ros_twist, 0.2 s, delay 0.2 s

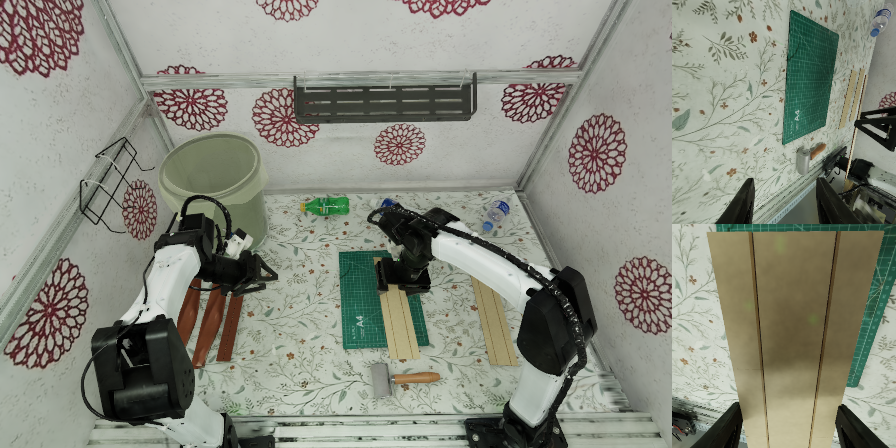R 294 -85 141, 1 19 -98, -1 -98 -19, 67. L 323 213 178, 14 -69 -71, 2 -71 70, 43. Camera -104 68 878, 64 -3 -77, -7 -100 -2

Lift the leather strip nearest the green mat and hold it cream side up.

right_twist: {linear: {x: -0.024, y: 0.112, z: 0.035}, angular: {x: 0.02, y: 0.01, z: 0.00}}
right_gripper: {position: 0.061}
left_twist: {linear: {x: 0.010, y: -0.086, z: 0.009}, angular: {x: -0.38, y: -0.03, z: 0.08}}
left_gripper: {position: 0.042}
